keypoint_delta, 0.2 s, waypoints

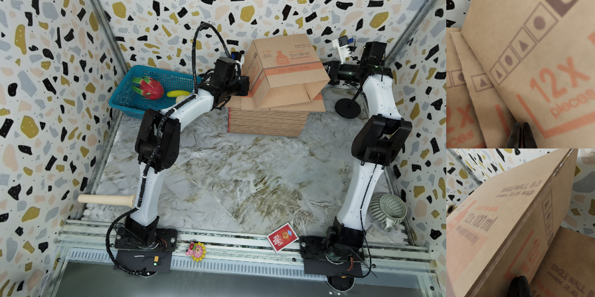R 345 610 717, -81 28 51, 57 51 64, 0. L 94 665 692, 60 48 64, 80 -40 -45, 0. Camera 859, 1 86 52, 100 -1 0

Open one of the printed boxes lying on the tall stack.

R483481496501503502501503502 L490499497499501500498503499
